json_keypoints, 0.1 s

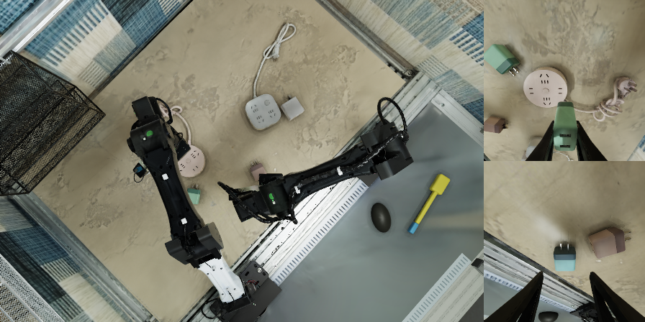R 139 26 68, -1 -1 -100, 68 -73 0, 65. L 431 108 114, 3 -5 -100, 100 -5 3, 26. Camera 212 63 1011, 6 -6 -100, -73 -68 0
{"right": {"points": [140.5, 27.1, 187.7, 110.6, 56.8, 67.6, 168.3, -5.1, 67.8]}, "left": {"points": [426.8, 114.3, 233.3, 453.4, 106.8, 114.4, 407.9, 109.0, 112.8]}}

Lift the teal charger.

{"right": {"points": [139.4, 26.9, 184.7, 109.6, 55.6, 64.3, 167.7, -6.3, 65.2]}, "left": {"points": [423.9, 116.5, 225.6, 432.8, 115.6, 105.5, 412.8, 116.2, 105.7]}}
